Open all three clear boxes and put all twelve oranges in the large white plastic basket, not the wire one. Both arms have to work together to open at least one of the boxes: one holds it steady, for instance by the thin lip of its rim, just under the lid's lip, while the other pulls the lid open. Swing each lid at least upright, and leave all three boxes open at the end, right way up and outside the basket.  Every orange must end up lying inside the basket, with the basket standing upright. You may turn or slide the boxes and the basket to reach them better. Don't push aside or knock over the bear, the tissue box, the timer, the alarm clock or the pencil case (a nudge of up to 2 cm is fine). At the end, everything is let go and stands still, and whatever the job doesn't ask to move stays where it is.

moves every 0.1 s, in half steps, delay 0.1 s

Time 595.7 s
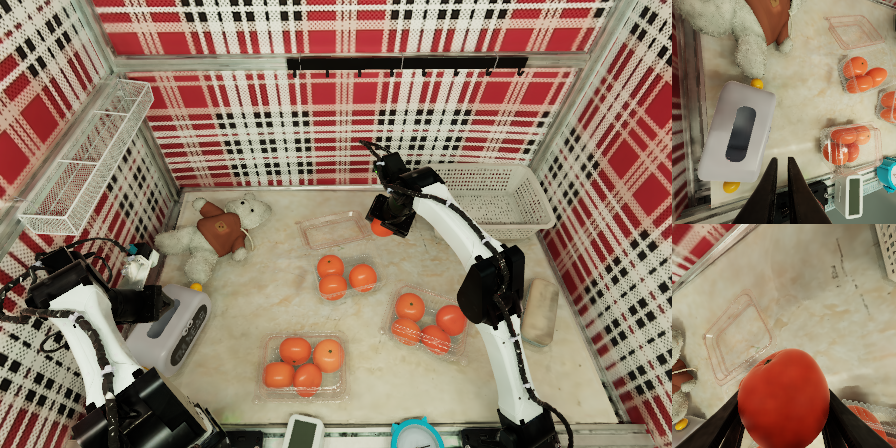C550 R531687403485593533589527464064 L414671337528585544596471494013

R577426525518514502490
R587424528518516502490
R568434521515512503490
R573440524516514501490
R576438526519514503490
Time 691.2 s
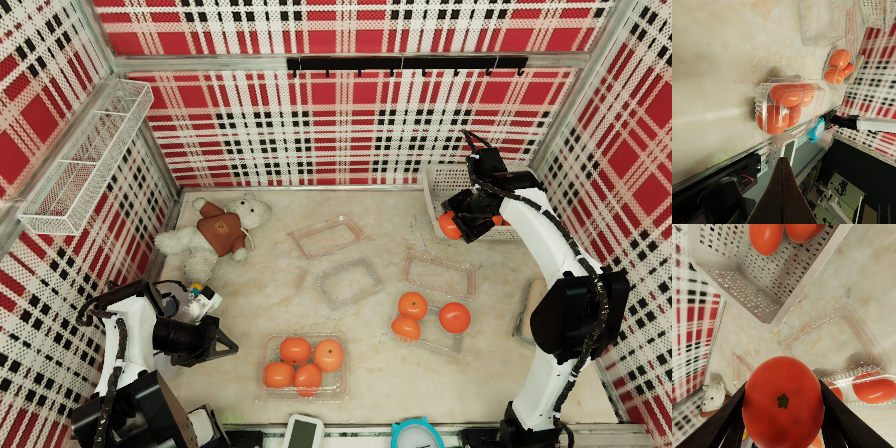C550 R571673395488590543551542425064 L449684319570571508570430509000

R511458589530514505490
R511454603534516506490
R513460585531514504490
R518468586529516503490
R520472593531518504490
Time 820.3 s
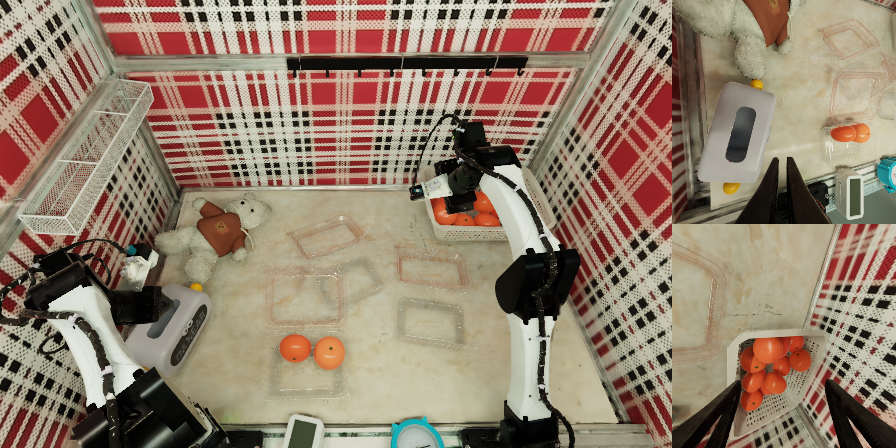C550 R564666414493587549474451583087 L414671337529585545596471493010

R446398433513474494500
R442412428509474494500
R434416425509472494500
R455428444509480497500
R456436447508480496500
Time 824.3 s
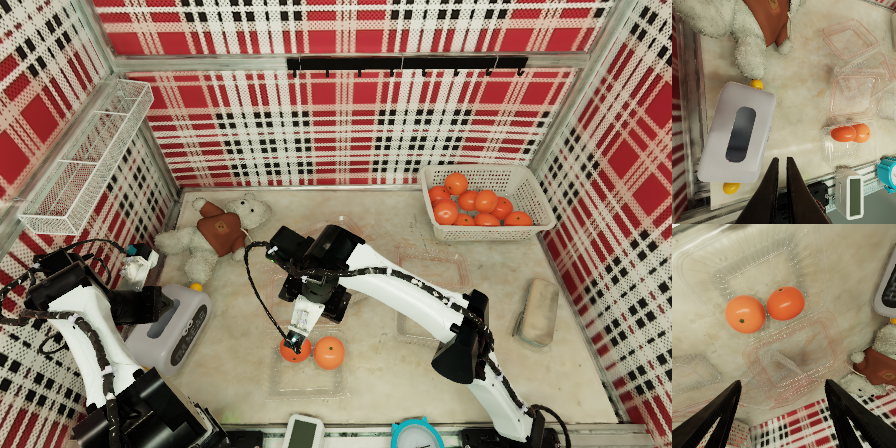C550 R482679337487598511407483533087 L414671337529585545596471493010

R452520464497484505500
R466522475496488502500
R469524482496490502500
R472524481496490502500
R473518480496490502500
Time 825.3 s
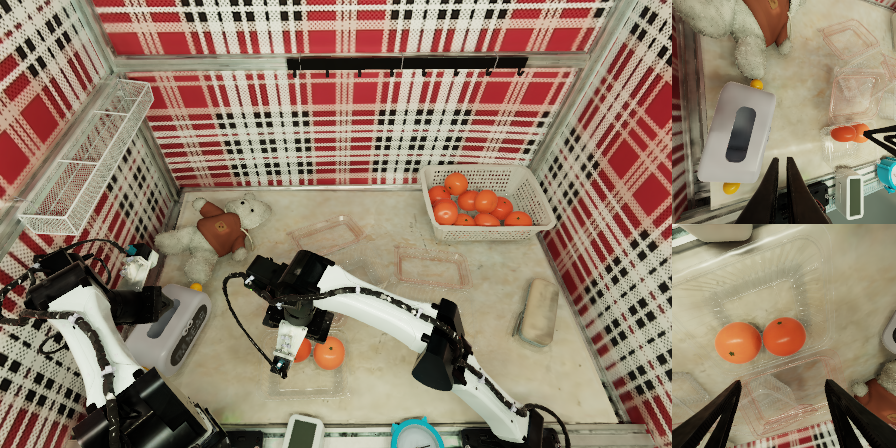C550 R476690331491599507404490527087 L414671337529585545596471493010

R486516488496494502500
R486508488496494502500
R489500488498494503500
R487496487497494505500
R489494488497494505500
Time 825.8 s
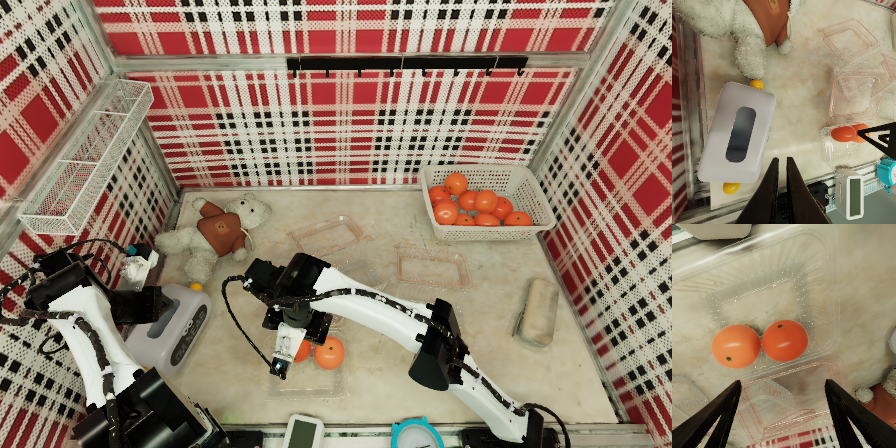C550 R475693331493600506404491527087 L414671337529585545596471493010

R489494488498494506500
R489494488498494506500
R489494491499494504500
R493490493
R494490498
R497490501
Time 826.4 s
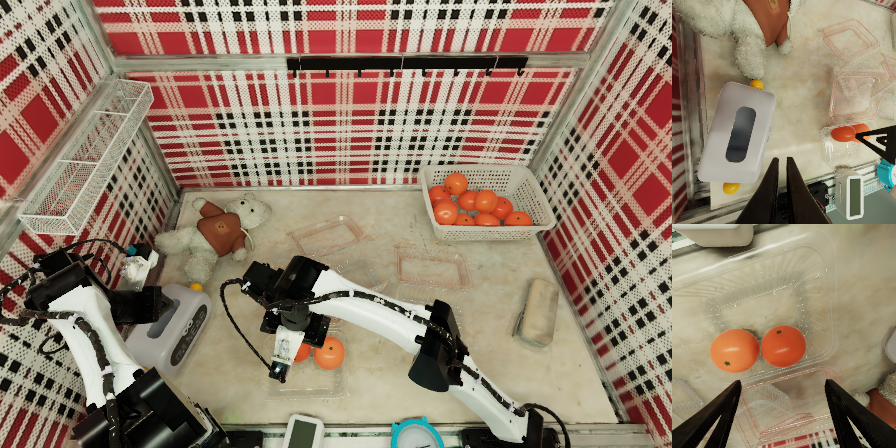C550 R474693329492600504403491524087 L414671337529585545596471493010

R496490502
R498490503
R498492503
R502496501
hold
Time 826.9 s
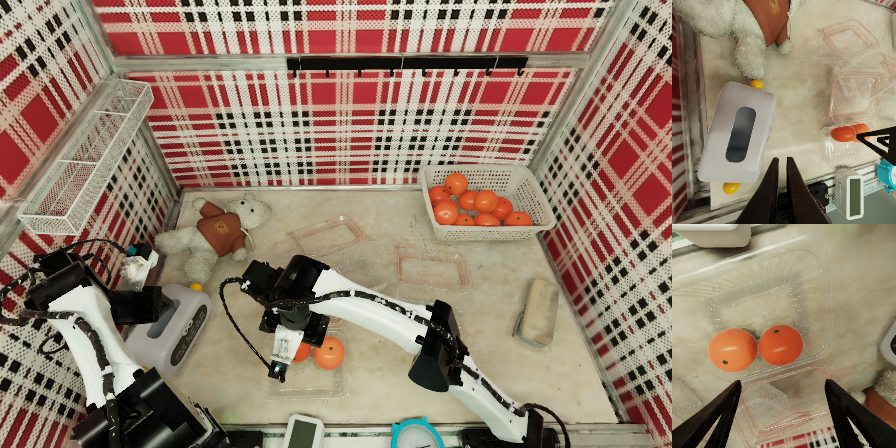C550 R474692329490599505403490524087 L414671337529585545596471493010

hold
R500512500
R499524502
R497550501
R493558503
R491538503504502505500
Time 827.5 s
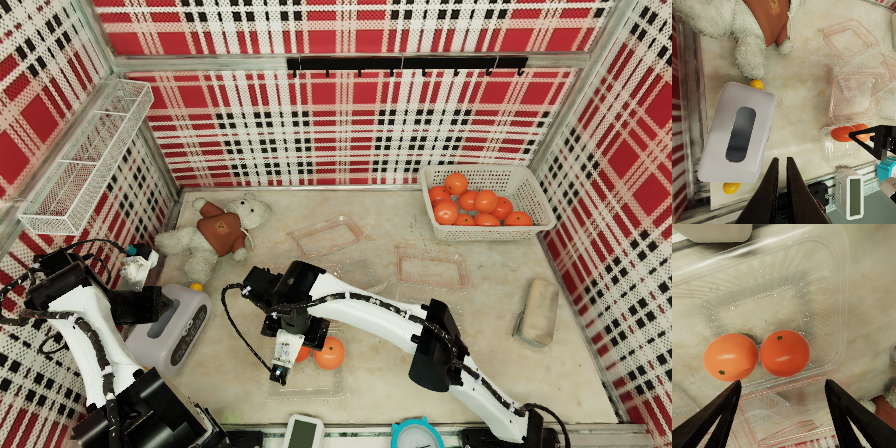C550 R475699329494600503403493524087 L414671337529585545596471493010

R484526506503502509500
R483518508505502511500
R489512505504502508500
R492514504503502507500
R493510503503502507500
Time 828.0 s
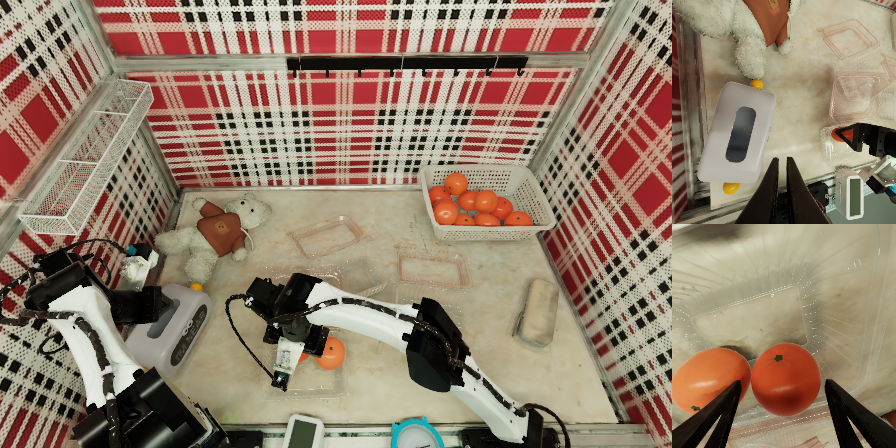C550 R473708329493600504403492524087 L414671337529585545596471493010

R497512501
R499510502
hold
R497500501
R499502502
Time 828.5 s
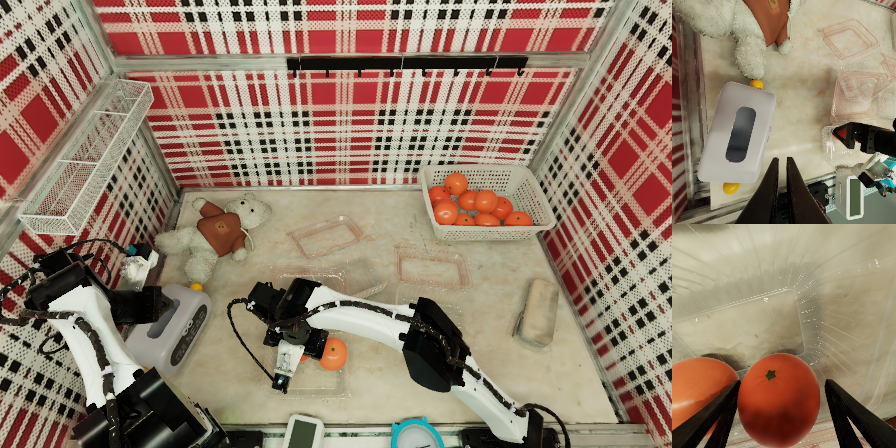C550 R473712330492600504403491524087 L414671337529585545596471493010

R500506500
R500506500
hold
hold
R503496499
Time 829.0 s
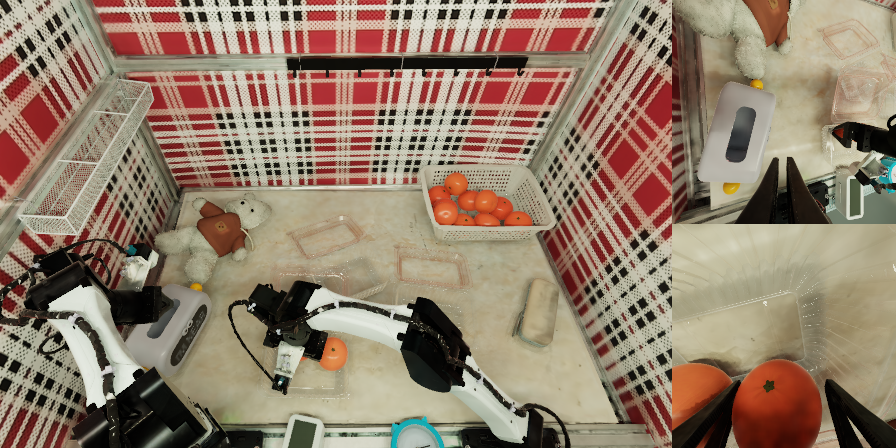C550 R472714330491599505403490524087 L414671337529585545596471493010

R503496499
R503494499
R503492499
R502492501
R502494501
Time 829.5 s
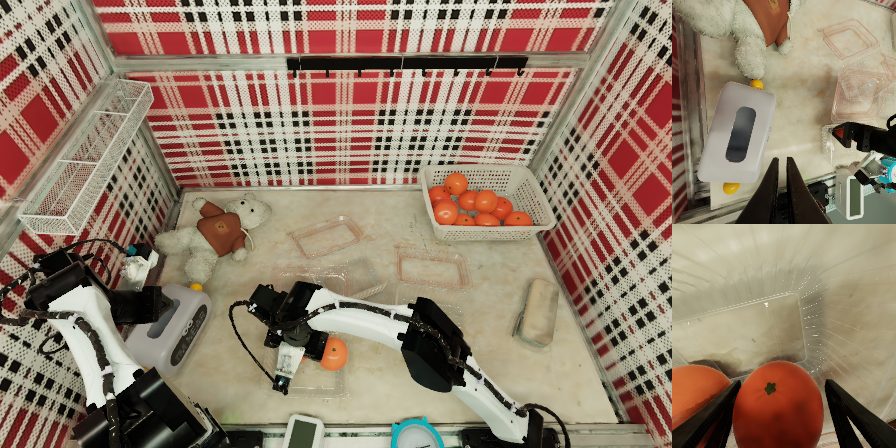C550 R473714330491599505403490524087 L414671337529585545596471493010

R500498500500500500460
R500500500501500498460
R500500500501500498472
R500500500501500498477
R500500500501500498477
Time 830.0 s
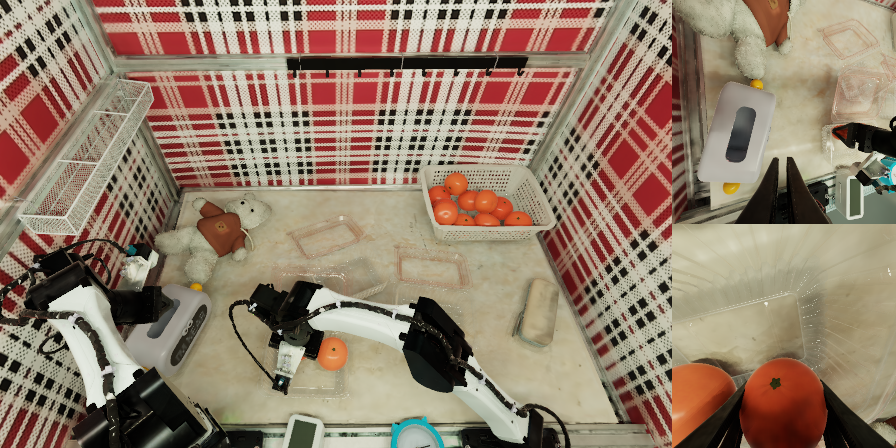C550 R473713330490599505404489525065 L414671337529585545596471493010

R500500500501500498477
hold
hold
hold
hold
R502504501
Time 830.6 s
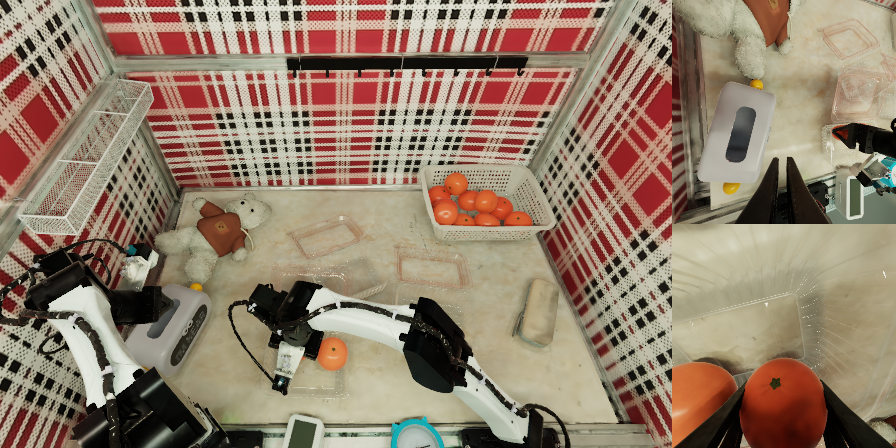C550 R473713330490599505404489524065 L414671337529585545596471493010

R502506501
R502506501
R502506501
R500506500
R502504501
R500506500
R500506500
R500504500
R500504500
R500504500
R500504500
R500504500
R500504500
R500504500
R500504500
R500504500
R502504501
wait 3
R503480499
R504456498
R507414497
R511382495
R534368506499506504490
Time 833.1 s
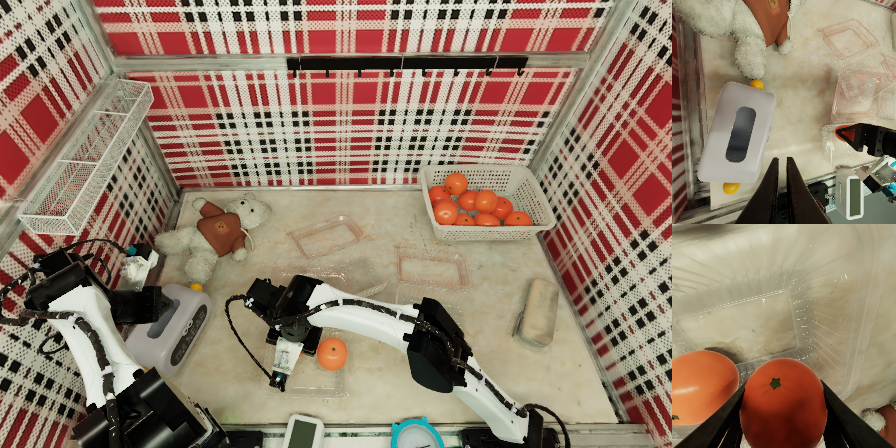C550 R471703330488599507404487524065 L414671337529585545596471493010

R559374515498510506490
R596394529495518504490
R611386547496526509490
R607394552498528511490
R592410542498526511490
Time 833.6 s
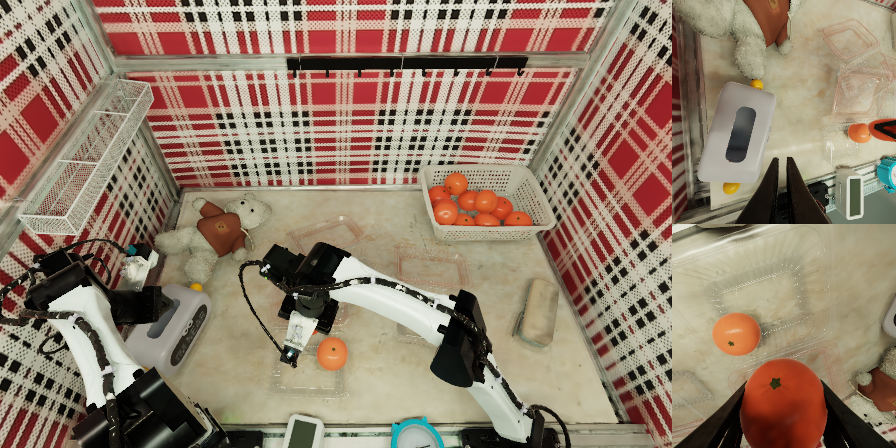C550 R485684338486599508408484535065 L414671337529585545596471493010

R581432530496522509490
R557458511496514507490
R559460512496514507490
R563454520498518511490
R577446532498522511490
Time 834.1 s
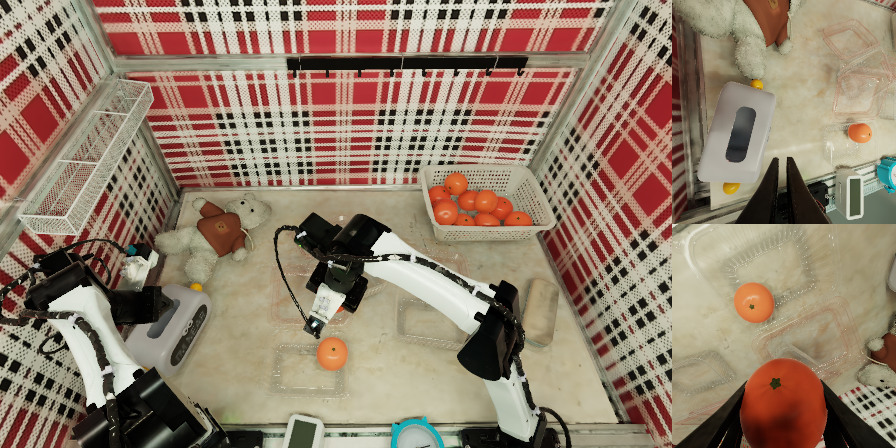C550 R495678344485599509412483545065 L414671337529585545596471493010

R563448525501518510490
R558452524502518511490
R563460525501518510490
R573460531501522510490
R557462526503518509490
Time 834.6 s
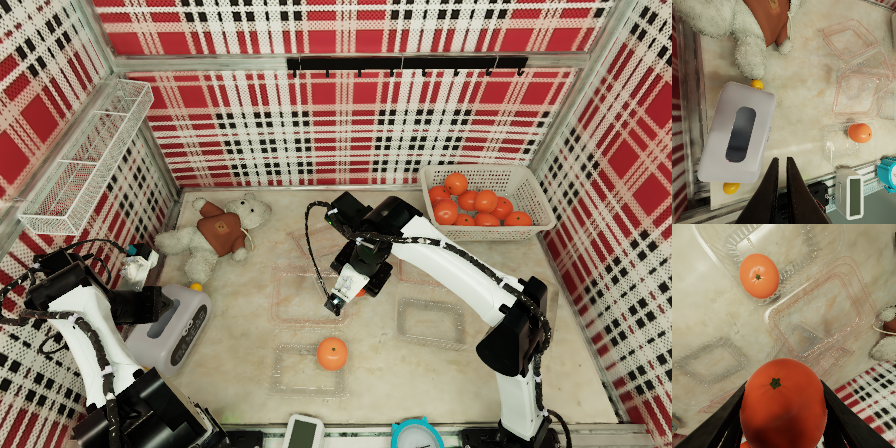C550 R509673353484598511420481557065 L414671337529585545596471493010

R561462528503518509490
R559464530504518508490
R568466538504522508490
R558468529504518508490
R558468531506518509490
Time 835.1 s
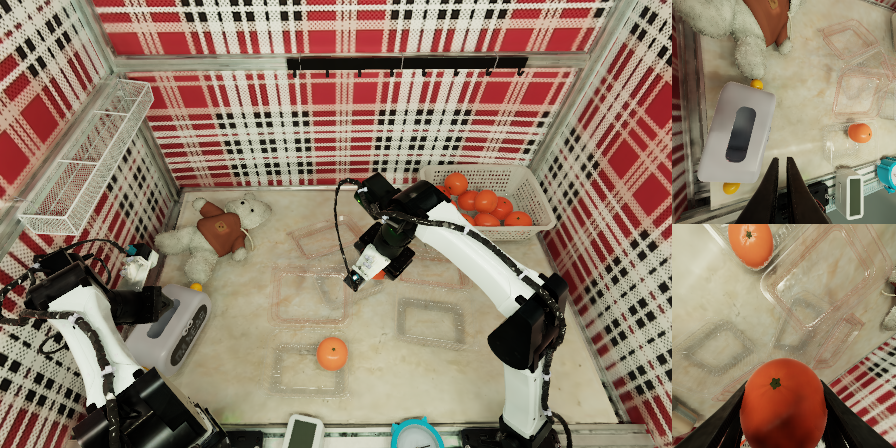C550 R520670362484598514428479567065 L414671337529585545596471493010

R560468532507518507490
R566468541509520508490
R553470532509516508490
R552470537512516508490
R551470543513516509490
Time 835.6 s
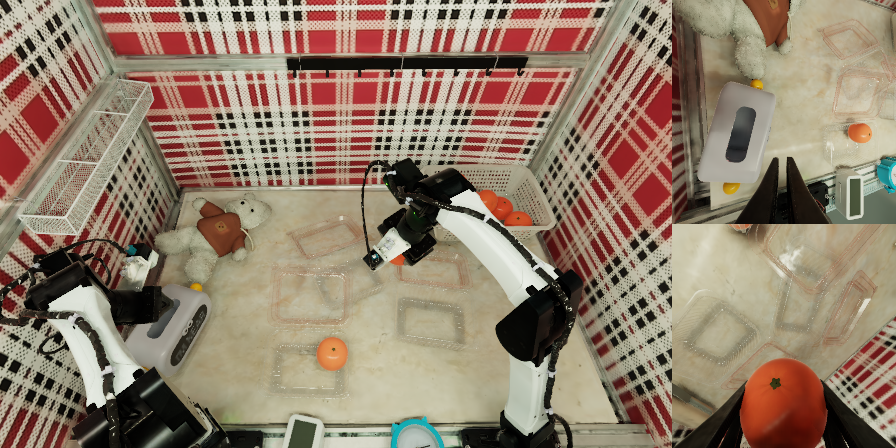C550 R532670370486598517438478576065 L414671337529585545596471493010

R560468554514518507490
R548470544514514507490
R549472549514514507490
R549478554516514505490
R556480564516518505490
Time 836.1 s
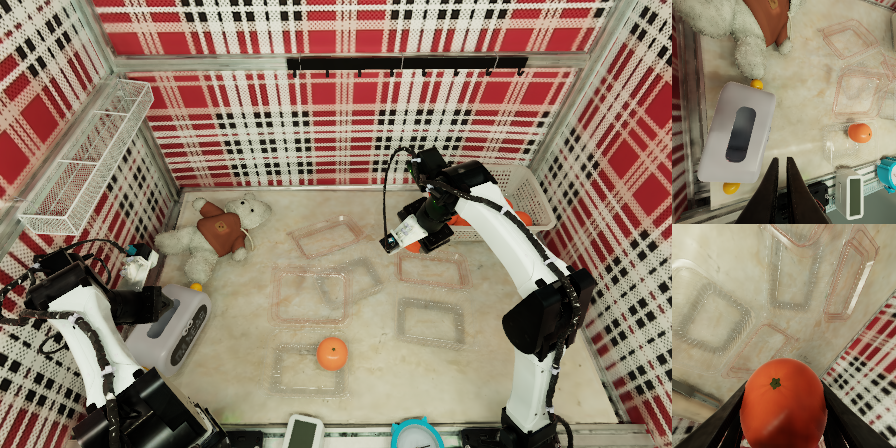C550 R542668378487597522448475582065 L414671337529585545596471493010

R546486554514514504490
R548494558514514504490
R549498561515514503490
R558498572515518503490
R547494560513514502490
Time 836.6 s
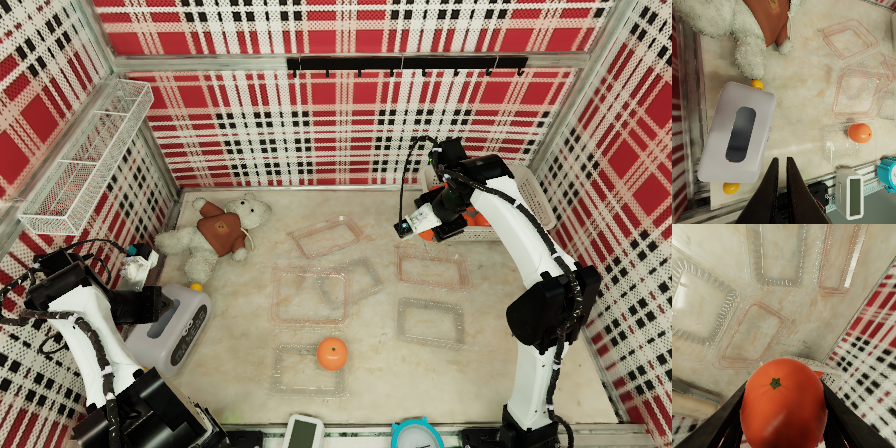C550 R554668389488595528459470586065 L414671337529585545596471493010

R547494562516514501490
R550494562518514502490
R558496572519518503490
R547494562518514502490
R551496565518516502490
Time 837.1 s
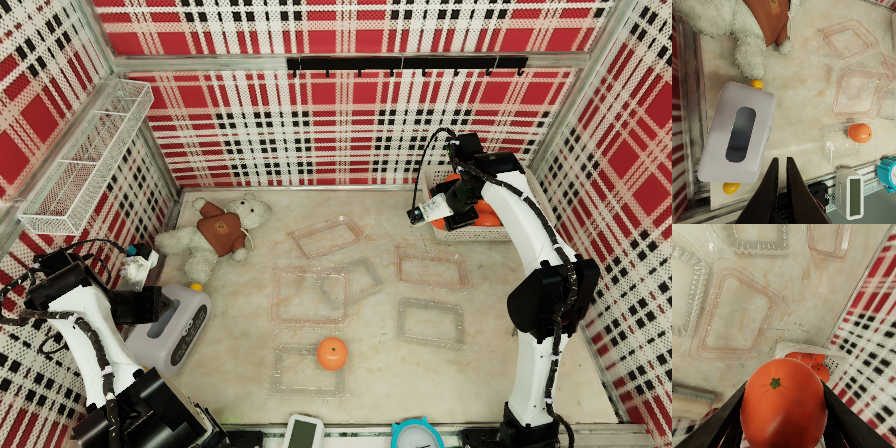C550 R564671399491594533469466589065 L414671337529585545596471493010

R550496566519516500490
R560496576521520502490
R550494562518516502490
R556496561518518502490
R557496562519518503490
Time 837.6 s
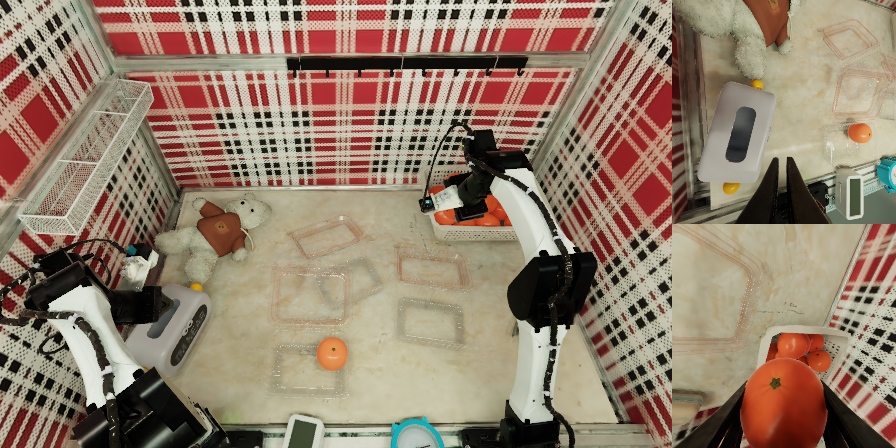C550 R574674409495592539477461589065 L414671337529585545596471493010

R565498572522522503490
R554496560519518503490
R557498559519520503490
R560498559521520502490
R570498568522524503490
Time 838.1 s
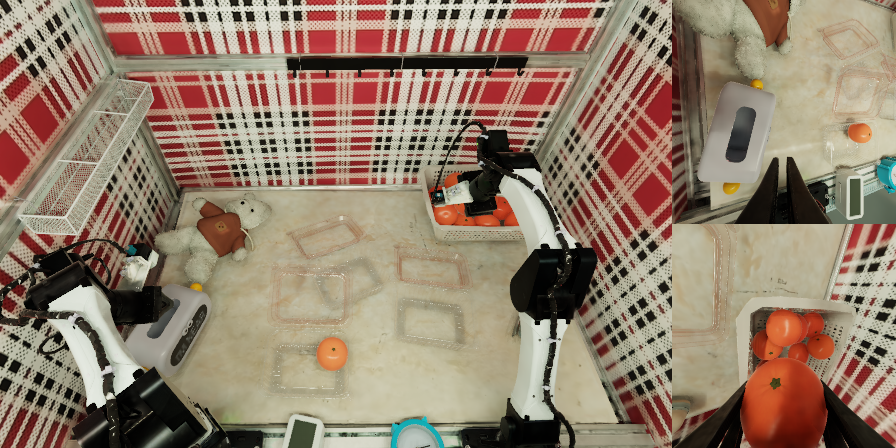C550 R583677416498590544487457589065 L414671337529585545596471493010

R559496556521520502490
R562506551518520502490
R562514544517522504490
R568526545514524504490
R558526536511520505490
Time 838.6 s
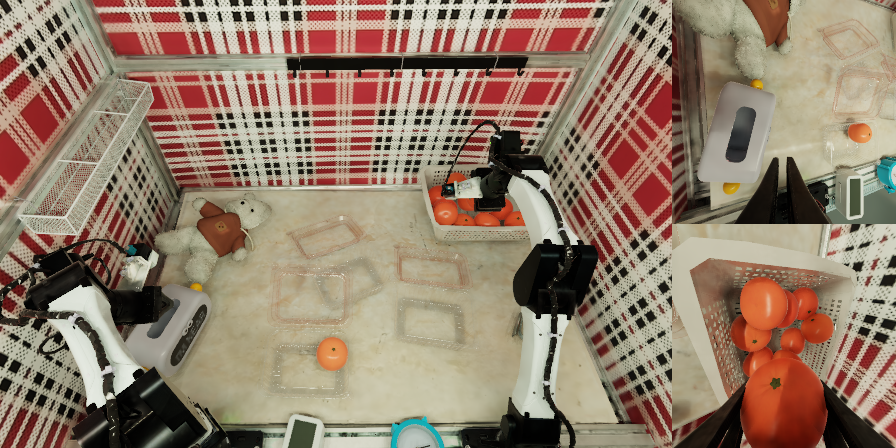C550 R594680424502587549498451587065 L414671337529585545596471493010

R544538524505516503490
R528536516502510501490
R519536510501508503490
R518538509499508502490
R517536507499508502490
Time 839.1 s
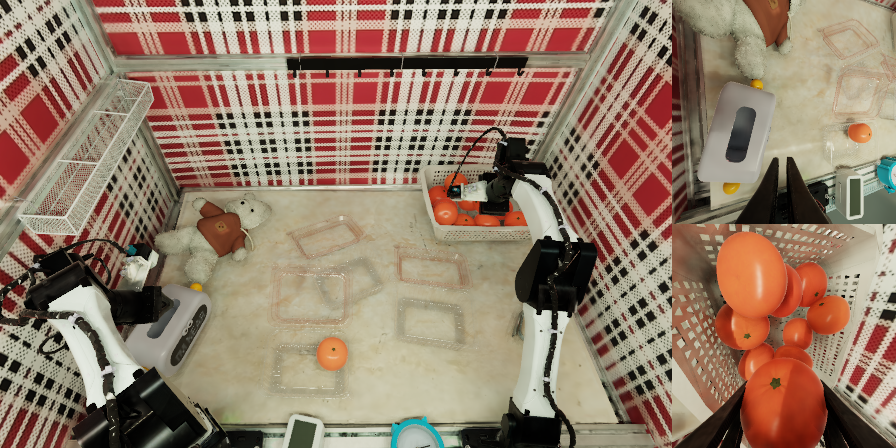C550 R600689426505588547505453588065 L414671337529585545596471493010

R517524507502506501490
R518520505502506501490
R516516505502506501490
R514518504502504501490
R512522503500504500490
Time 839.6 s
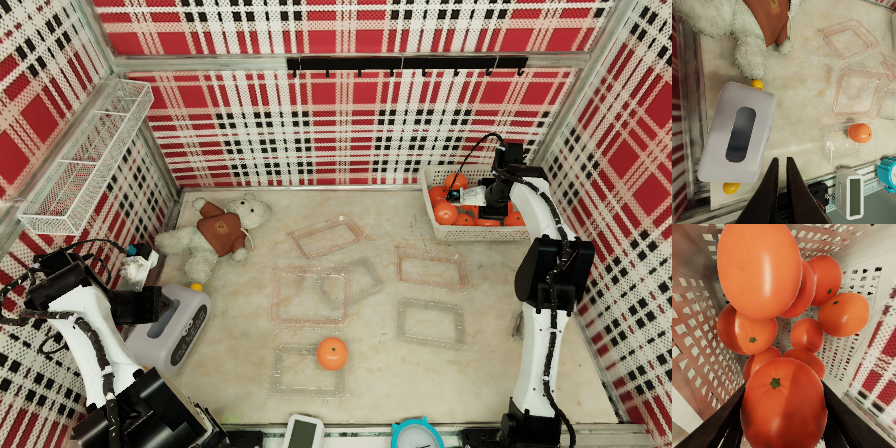C550 R601692426505589545507455589065 L414671337529585545596471493010

R511524502499504502490
R512518503
R512512503
R512508503
R511506505
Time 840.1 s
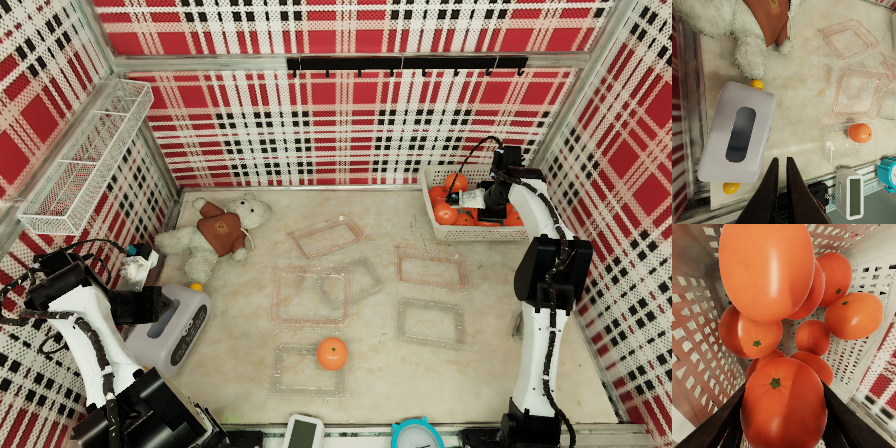C550 R601695425505590544507456590065 L414671337529585545596471493010

R511506505
R510502507
R507500504
hold
hold
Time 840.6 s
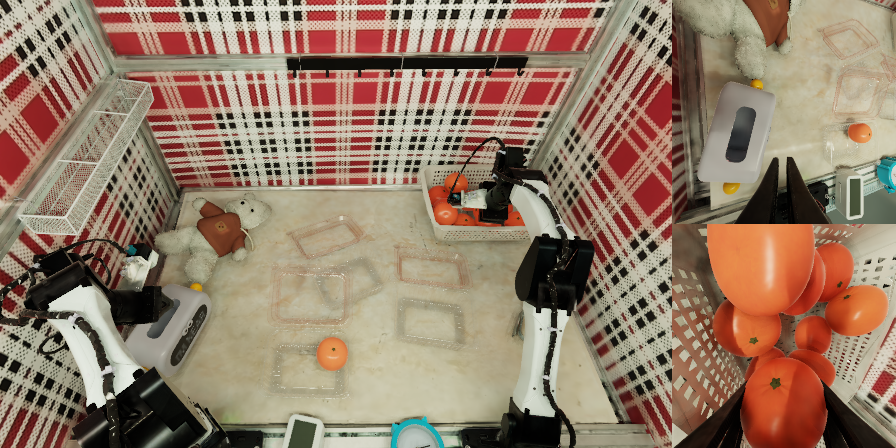C550 R603696426505590544509455589065 L414671337529585545596471493010

hold
hold
R498504499
R497510501
R497512501
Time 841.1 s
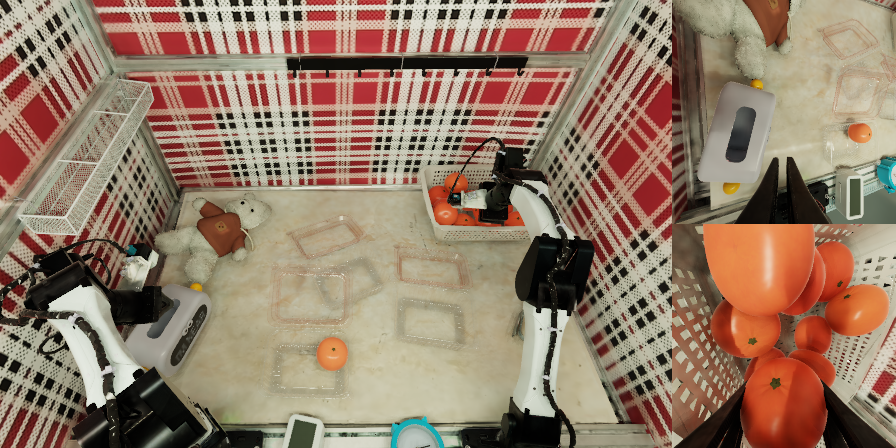C550 R603696426505589545509455589065 L414671337529585545596471493010

R498512499
R500500500
R500500500500500500490
hold
hold
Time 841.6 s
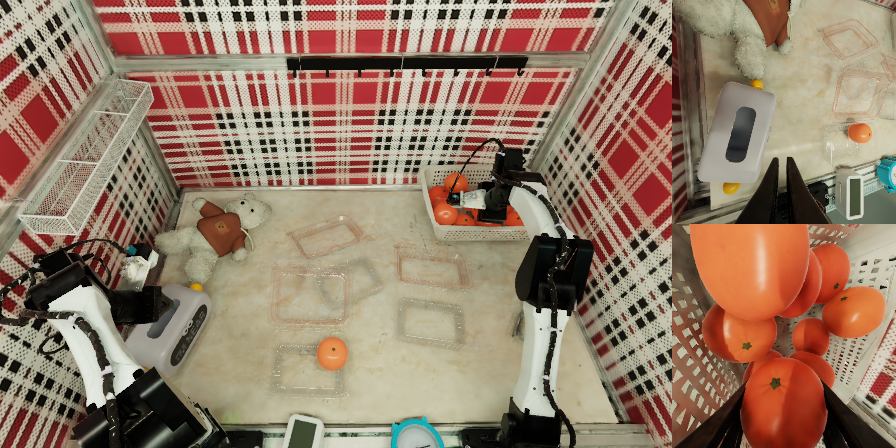C550 R603697428504588547509453588065 L414671337529585545596471493010

R501500496498500499520
R501500496498500499520
R501500496498500499516
hold
hold
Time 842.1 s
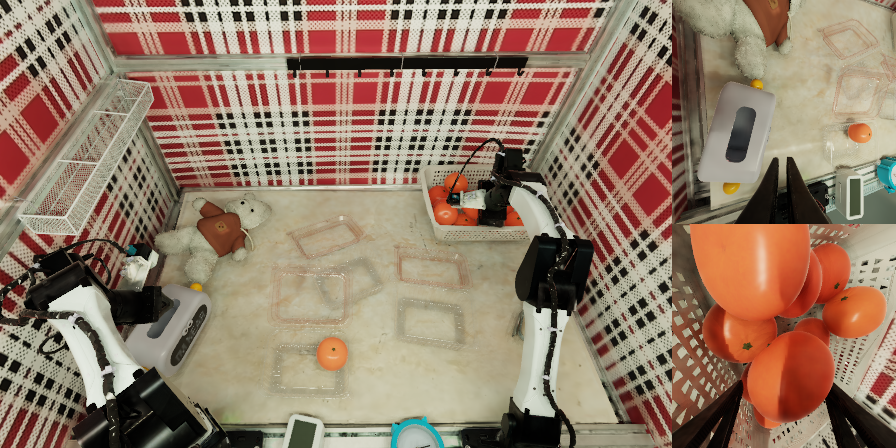C550 R603697427504588547509453588083 L414671337529585545596471493010

hold
R500484493
R499470487
R497442486501500498500
R496414488506500499500
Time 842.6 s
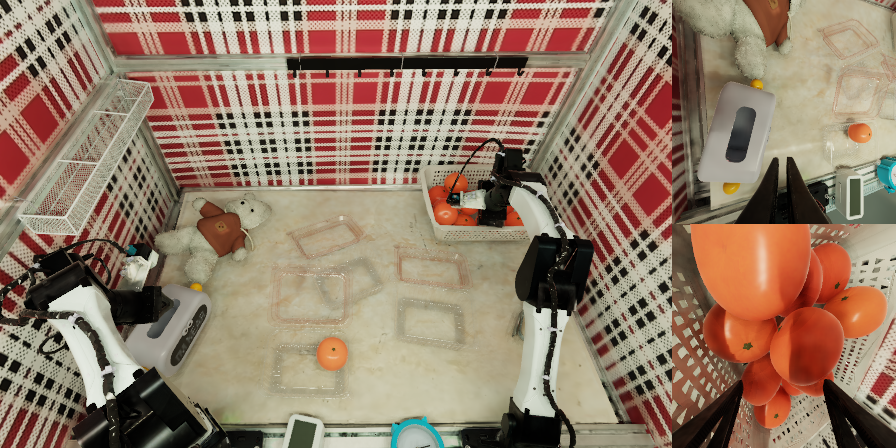C550 R603697427505589546509454588083 L414671337529585545596471493010

R473380475507494497500
R453354466508490496500
R436360455504486493500
R420374450504482493500
R415402439497480493500
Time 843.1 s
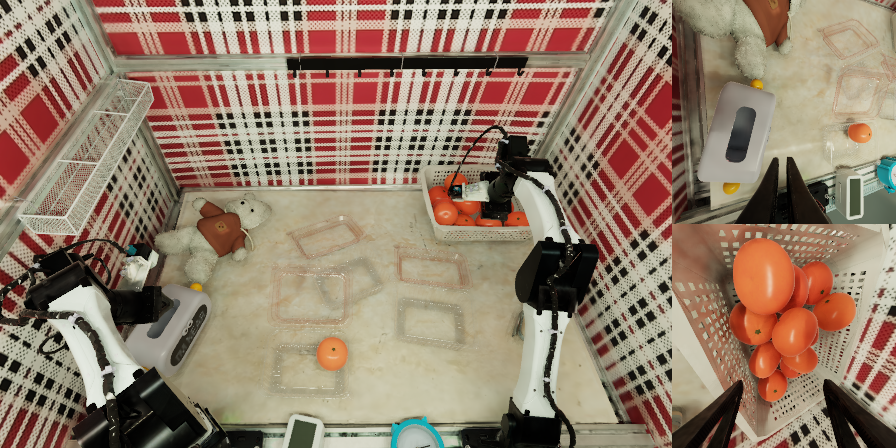C550 R599683422505590544506456589083 L414671337529585545596471493010

R443434453496484495500
R447452450494486494500
R446456448494484494500
R433448439494482494500
R441446451498484496500
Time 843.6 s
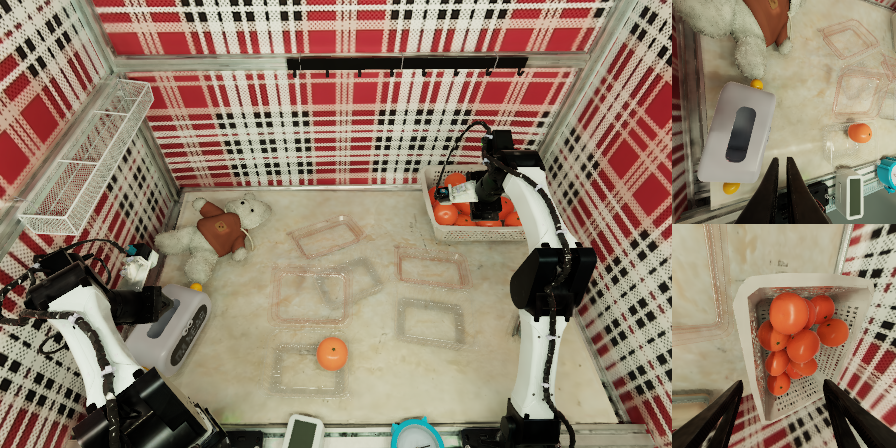C550 R587678413503592538497462592083 L414671337529585545596471493010

R440450449498484496500
R441460444495484497500
R433464434492482494500
R443464448495484497500
R443466445495484497500
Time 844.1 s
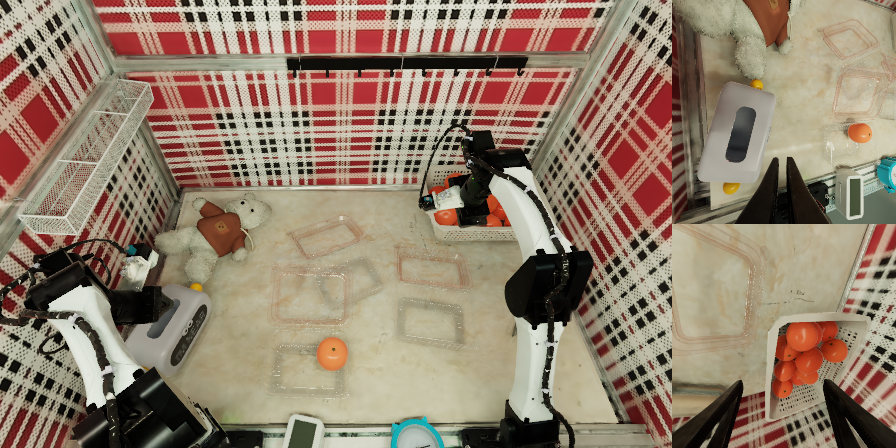C550 R574674405502594533487468594083 L414671337529585545596471493010

R446470440495486497500
R438470430492484497500
R447468446496488499500
R444468446496488499500
R445474442494488498500
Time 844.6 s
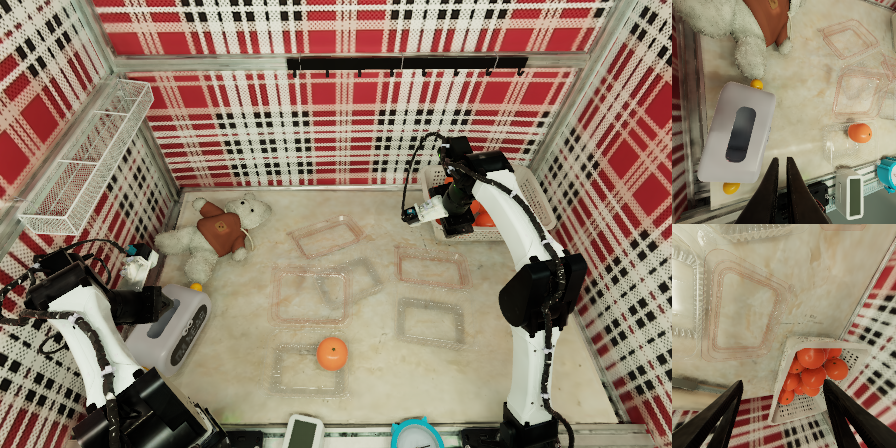C550 R563674396501596526477474594083 L414671337529585545596471493010

R435476431492486497500
R448474441496488499500
R449472440497488501500
R450476438496488499500
R441478430493486500500
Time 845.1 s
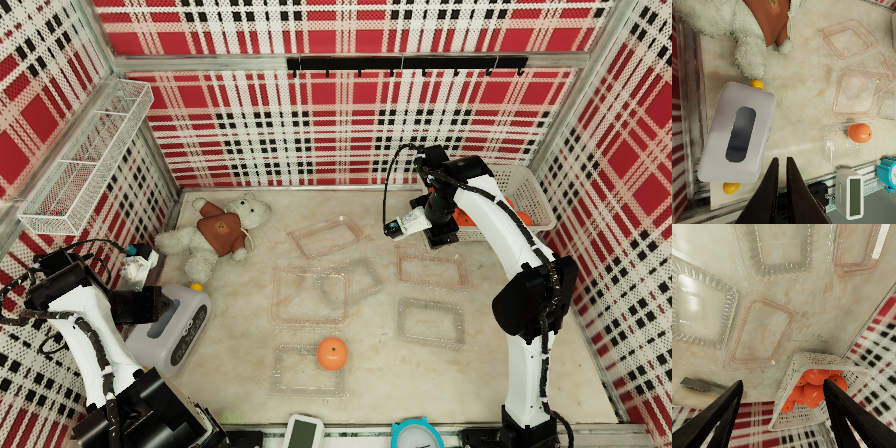C550 R552675387501598520469481593083 L414671337529585545596471493010

R451478444496488502500
R450480441494488501500
R451482436494488501500
R440482427494486501500
R450480438496488502500
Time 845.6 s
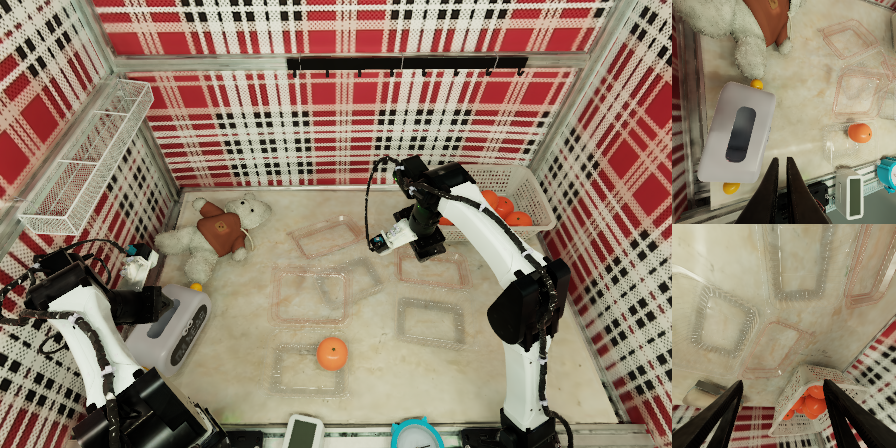C550 R542676377501599515461486591083 L414671337529585545596471493010

R450480438496488502500
R453482438496488502500
R443484426495486504500
R454482439495488504500
R453480438497488505500
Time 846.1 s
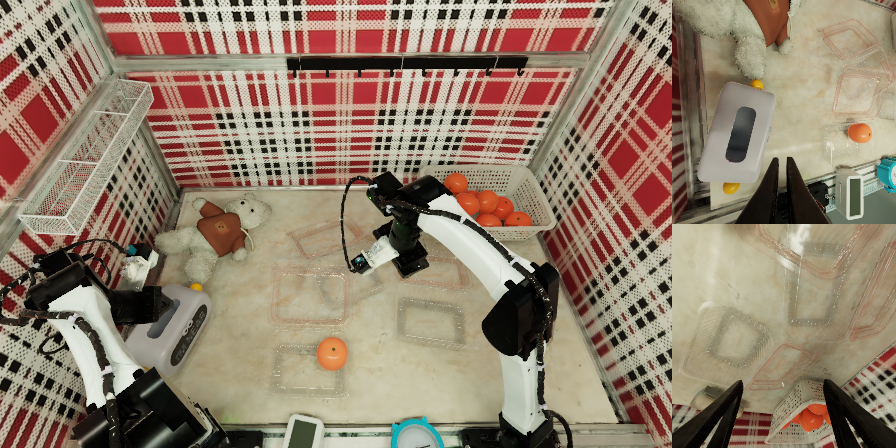C550 R530678367501599511453491588083 L414671337529585545596471493010

R452482435497488505500
R443484426495484504500
R453480438497486505500
R453480438497486508500
R451482436496486507500
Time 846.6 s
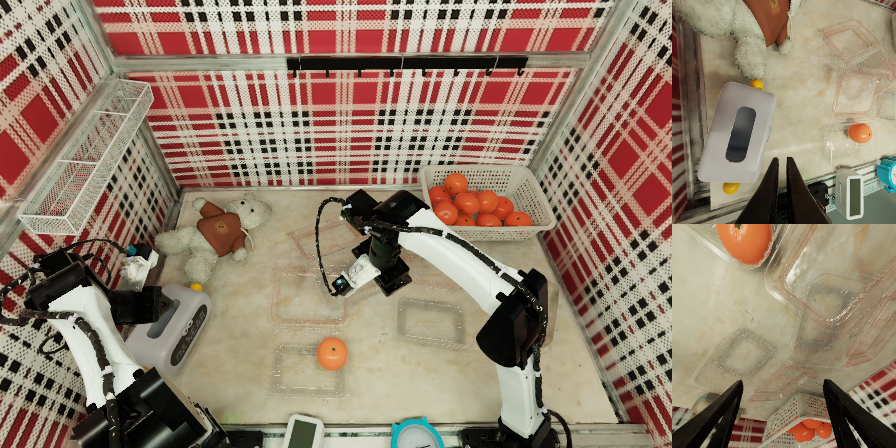C550 R520679357500600509444493583083 L414671337529585545596471493010

R442484428496484507500
R451480439497486508500
R449484440497486508500
R449486440497486508500
R439488433497484508500
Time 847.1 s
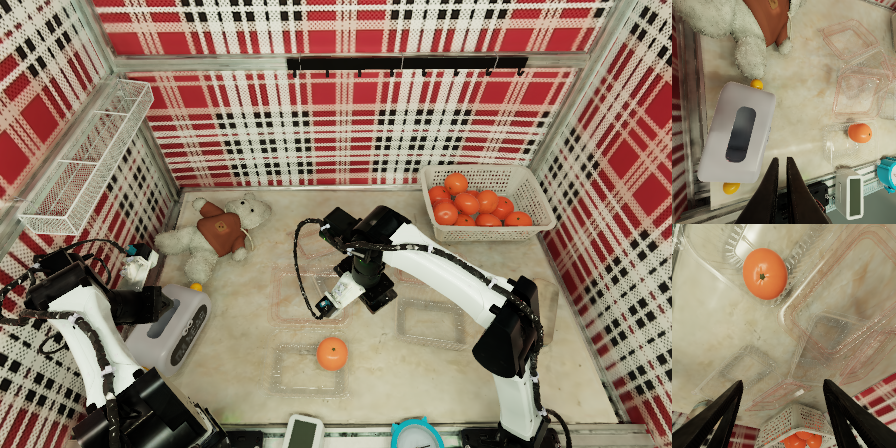C550 R510679346499600507437494577083 L414671337529585545596471493010

R448488444497486508500
R444498446496486507500
R442506450496486507500
R434514444494484506500
R444514451494486506500
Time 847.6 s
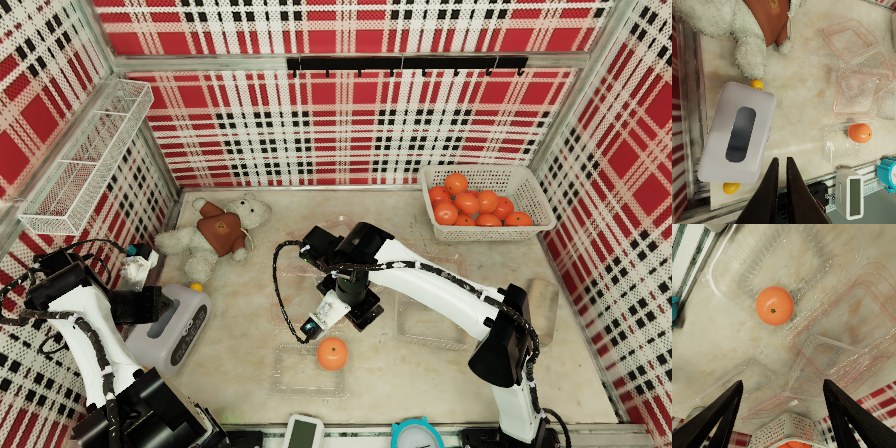C550 R501681335497600505429494570083 L414671337529585545596471493010

R452522461493490503500
R465524472494494501500
R468528476494494498500
R469528475494494498500
R473524475493494500500
